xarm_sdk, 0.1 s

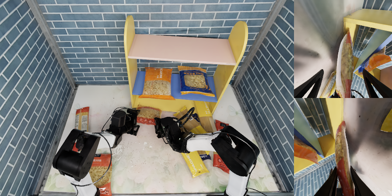R 387 6 82, 79 40 -45, -51 5 -86, 25. L 406 108 79, 70 -54 -47, 52 -7 85, 91. Camera -114 59 882, 64 0 -77, -1 -100 -1
right.set_servo_cartesian([386.5, 6.4, 81.8, -117.8, 14.1, -70.3])
right.set_gripper_position(227)
left.set_servo_cartesian([405.9, 108.2, 79.0, 118.8, 13.5, 59.8])
left.set_gripper_position(842)

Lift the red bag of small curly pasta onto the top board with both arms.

right.set_gripper_position(0)
left.set_servo_cartesian([401.4, 95.0, 82.1, 117.9, 14.5, 57.4])
left.set_gripper_position(477)
